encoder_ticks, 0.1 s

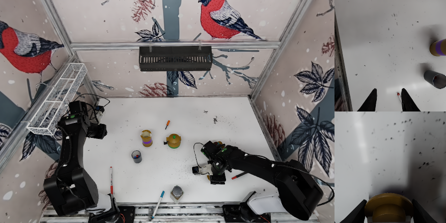R joints 37 80 40 -50 1 -51, 162 -183 23, 0 0 -100, 100 -3 0, 62. L joints 19 83 77 -61 13 26, 325 373 192, 41 -8 -91, -18 -98 0, 34. Camera -119 49 883, 64 0 -77, -1 -100 -1
2469,2962,2508,1482,2058,1464,62,2266,2998,2927,1356,2191,2345,34

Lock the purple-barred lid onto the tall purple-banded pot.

2467,2943,2539,1439,2030,1467,51,2248,3004,2942,1327,2236,2252,33
